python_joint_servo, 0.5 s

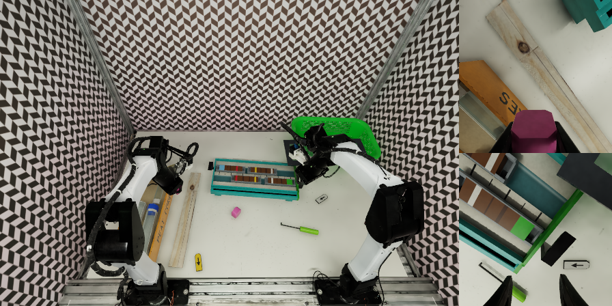R joints 12 101 85 -63 -5 -18, 356 -209 138, 15 11 -98, 52 -86 -2, 42. L joints 0 91 71 -59 10 41, 324 275 129, 18 -17 -97, -67 -74 1, 35. Camera -129 80 883, 63 -1 -77, -1 -100 1
right.servo_j([0.215, 1.766, 1.488, -1.107, -0.080, -0.314])
right.gripper.move(0.042)
left.servo_j([-0.001, 1.593, 1.248, -1.027, 0.181, 0.707])
left.gripper.move(0.035)

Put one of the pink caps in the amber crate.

right.servo_j([0.176, 1.766, 1.503, -1.184, -0.014, -0.062])
left.servo_j([0.143, 1.711, 1.410, -1.034, 0.151, 0.557])
left.gripper.move(0.023)
